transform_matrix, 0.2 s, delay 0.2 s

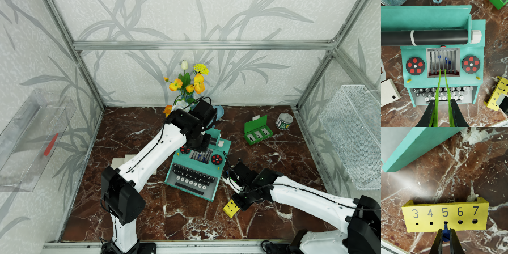R 181 -121 60, 12 9 -99, 64 -77 1, 12. L 341 49 212, 31 -16 -94, -37 -93 3, 20. Camera -79 74 873, 61 0 -79, 0 -100 0
right matrix: 0.761 0.637 0.122 0.181 0.631 -0.771 0.092 -0.121 0.152 0.007 -0.988 0.060; gripper: 0.012
left matrix: 0.874 -0.374 0.312 0.341 -0.340 -0.927 -0.158 0.049 0.348 0.032 -0.937 0.212; gripper: 0.020

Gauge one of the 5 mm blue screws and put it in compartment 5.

right matrix: 0.762 0.637 0.117 0.180 0.632 -0.771 0.083 -0.123 0.142 0.011 -0.990 0.060; gripper: 0.000
left matrix: 0.882 -0.361 0.303 0.341 -0.341 -0.933 -0.120 0.057 0.326 0.002 -0.945 0.205; gripper: 0.019
